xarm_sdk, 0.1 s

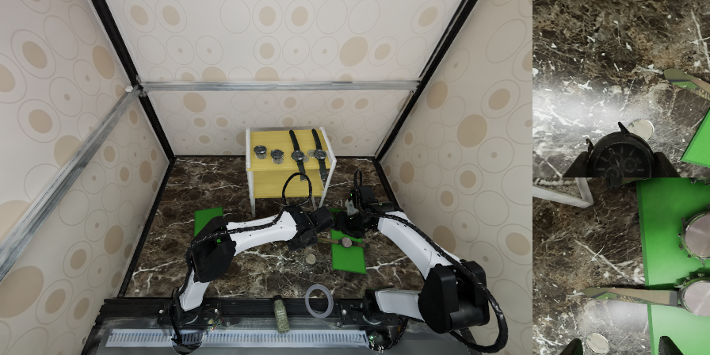R 263 -230 110, 25 24 -94, -24 -92 -31, 51. L 211 -79 104, 21 -14 -97, 23 -96 18, 43. Camera -119 53 876, 64 0 -77, 0 -100 1
right.set_servo_cartesian([262.6, -229.8, 110.4, -161.9, -10.1, -17.7])
right.set_gripper_position(459)
left.set_servo_cartesian([211.2, -78.9, 103.7, 169.3, -9.8, 15.3])
left.set_gripper_position(393)

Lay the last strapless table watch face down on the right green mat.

right.set_servo_cartesian([256.0, -191.2, 130.4, -150.2, -19.3, -12.7])
right.set_gripper_position(514)
left.set_servo_cartesian([206.0, -65.0, 131.2, 159.3, 1.0, 18.6])
left.set_gripper_position(347)
